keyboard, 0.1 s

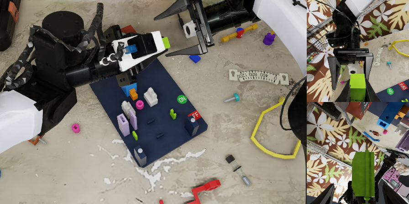R 37 503 417, -93 30 -18, 33 54 -77, 77. L 20 455 354, 87 17 46, 31 53 -79, 20. Camera 709, 2 89 46, 100 -2 0

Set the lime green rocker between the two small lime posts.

L> x19
